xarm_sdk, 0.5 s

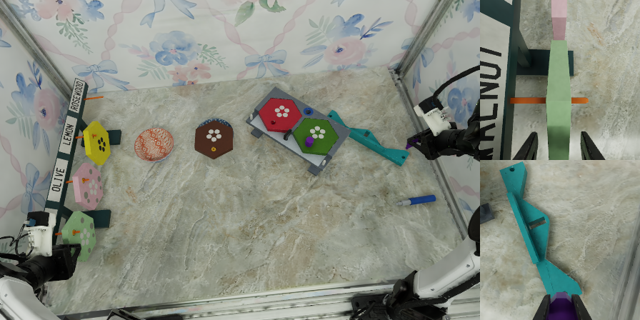R 406 -456 107, 55 25 -79, 39 -92 -2, 19. L 194 452 123, 57 -9 -81, -2 -100 9, 38. Camera 3 52 853, 47 -2 -88, -9 -100 -2
right.set_servo_cartesian([406.4, -456.5, 106.9, -178.4, -37.3, 21.7])
right.set_gripper_position(175)
left.set_servo_cartesian([194.0, 452.2, 122.7, 173.4, -35.0, 2.7])
left.set_gripper_position(351)

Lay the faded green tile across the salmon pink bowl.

right.set_servo_cartesian([402.6, -456.5, 93.7, -178.5, -39.0, 22.9])
right.set_gripper_position(0)
left.set_gripper_position(353)
